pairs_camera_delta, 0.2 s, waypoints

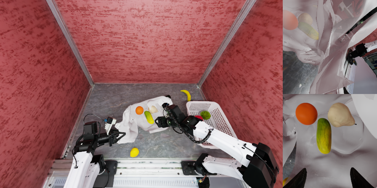R 133 184 713, -42 17 89, 90 -4 43, 70. L -112 242 627, 90 -6 43, 43 7 -90, 15. Camera 799, 1 -63 -77

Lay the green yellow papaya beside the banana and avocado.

R: position x=-13 y=-7 z=+14 rotation rx=+3.4 ry=+0.3 rz=+1.9 grip=-1 | L: grip=-15
